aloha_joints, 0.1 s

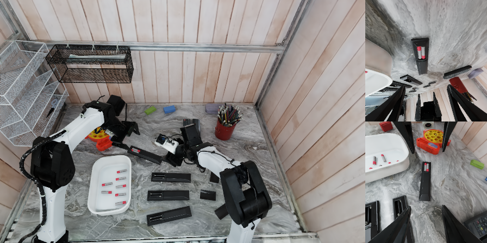R joints 25 104 65 -11 -30 -39, 378 -38 98, 29 69 -66, 95 -30 10, 59. L joints -16 126 111 -66 25 -85, 429 111 106, 4 -44 -90, 92 -33 20, 81. Camera -86 -97 879, 64 -1 -77, 2 -100 3
[-0.273, 2.193, 1.943, -1.153, 0.435, -1.491, 0.86, 0.435, 1.823, 1.139, -0.188, -0.524, -0.679, 0.62]

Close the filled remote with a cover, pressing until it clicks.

[-0.233, 2.174, 1.875, -1.074, 0.638, -1.422, 0.87, 0.416, 1.732, 1.061, -0.361, -0.439, -0.863, 0.64]
